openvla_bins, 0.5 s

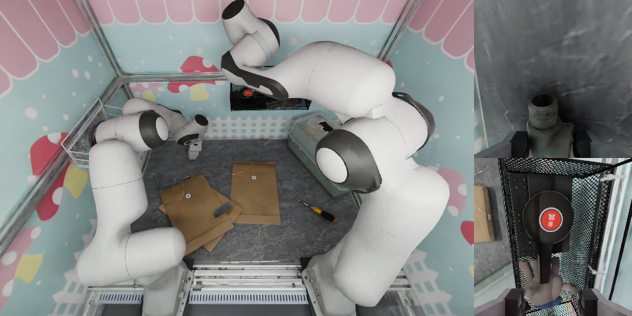R 87 -332 778, 35 23 91, -1 -97 25, 43. L -285 -63 1170, -41 42 81, 16 91 -39, 34. Camera 887, -1 -63 -78

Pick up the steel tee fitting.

139 161 110 118 91 147 141 135 114 85 121 129 116 0
